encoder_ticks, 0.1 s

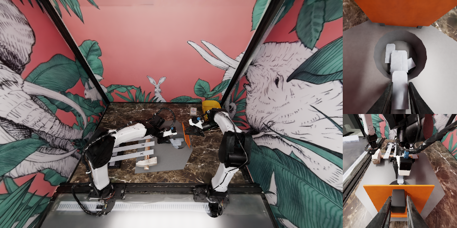R joints -3 110 88 -87 -62 -112, 317 -171 186, -10 89 -45, 99 12 0, 24. L joints -38 113 79 -30 27 35, 307 -44 74, 0 -61 -79, -99 -12 10, 29. Camera -43 -67 796, 64 1 -77, 3 -100 1
2019,3296,3044,1061,1341,779,24,1612,3332,2946,1712,2357,2450,29

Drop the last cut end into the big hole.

2019,3296,3044,1061,1341,779,10,1581,3295,2938,1785,2341,2408,0
